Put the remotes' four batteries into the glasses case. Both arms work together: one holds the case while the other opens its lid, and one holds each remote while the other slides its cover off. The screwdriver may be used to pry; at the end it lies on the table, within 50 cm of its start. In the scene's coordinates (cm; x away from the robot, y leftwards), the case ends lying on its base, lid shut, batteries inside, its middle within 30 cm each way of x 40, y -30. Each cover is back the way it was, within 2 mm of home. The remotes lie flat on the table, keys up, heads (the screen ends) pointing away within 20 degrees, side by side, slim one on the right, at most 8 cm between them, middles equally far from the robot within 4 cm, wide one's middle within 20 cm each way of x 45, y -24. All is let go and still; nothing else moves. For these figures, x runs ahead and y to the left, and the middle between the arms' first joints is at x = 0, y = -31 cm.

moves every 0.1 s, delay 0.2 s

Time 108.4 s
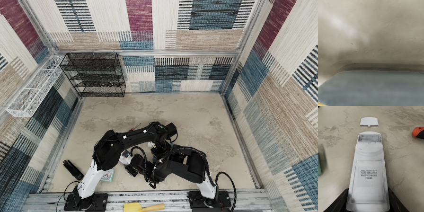C550 R448718325430558543553501585055 L502707329515596478579502561053

L463461520501501500500
L455471520
L454479521503501501516
L455485520505501500516
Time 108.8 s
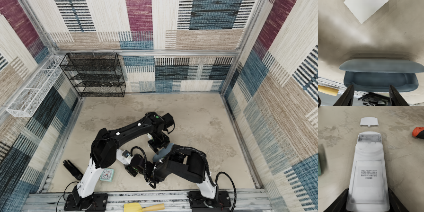C550 R448718325430558543553501585055 L495697336515596478578502562053

L455490519506501500509
L469489516507501499500
L471490521508501499500
L469491523509501499500
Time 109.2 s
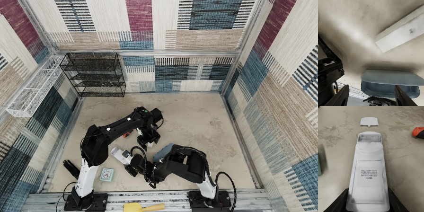C550 R448718325430558543553501585055 L481696340513597478576505564068

L461493525509500500500
L469491521509500499500
L468491522509499499500
L467492520510500500500
